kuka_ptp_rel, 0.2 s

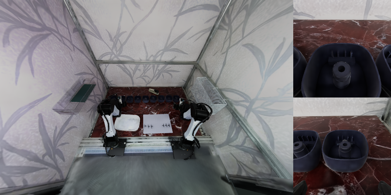R joints -12 116 33 62 -14 -4, 447 -352 52, 94 6 -34, 6 -100 -1, 93. L joints 6 122 36 65 2 1, 465 343 33, 94 5 -34, 6 -100 0, 91. Camera -140 32 867, 63 0 -78, 3 -100 2

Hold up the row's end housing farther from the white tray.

R: PTP_REL {A1 1.51, A2 3.26, A3 3.90, A4 -0.89, A5 1.83, A6 0.53}
R: GRIP(92.9)
L: PTP_REL {A1 -1.20, A2 -6.57, A3 -5.39, A4 -5.01, A5 -3.34, A6 -1.23}
L: GRIP(89.5)
